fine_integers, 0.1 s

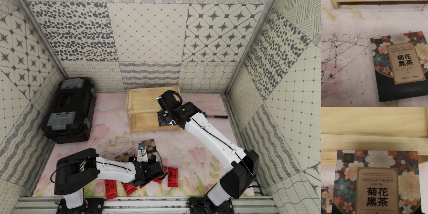R 338 -109 247, 56 5 -83, 13 -99 2, 75. L 227 29 41, 80 8 -60, 8 -100 -2, 92. Camera -104 -49 882, 63 -2 -78, -1 -100 2
33820,-10885,24675,-29815,-2050,-9118,7482,22714,2909,4103,-27589,-924,-13749,9206

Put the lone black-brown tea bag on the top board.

36367,-10252,26550,-29485,-1558,-9701,6833,23506,906,4989,-26305,-2348,-14995,9280
